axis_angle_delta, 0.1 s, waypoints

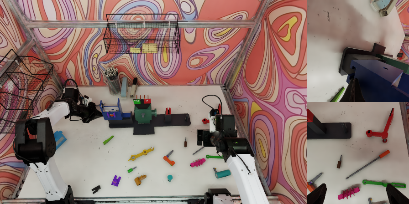R 255 -308 183, 61 -1 -79, -1 -100 1, 92. L 441 232 92, 33 -61 -72, 26 -68 69, 0. Camera -129 -56 880, 64 0 -77, -1 -100 0

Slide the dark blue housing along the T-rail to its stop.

right position: -0.1 0.0 0.1; rotation: 0.60 0.31 -0.74 0.7
left position: -0.1 -0.7 -0.1; rotation: 0.84 0.38 -0.38 0.5
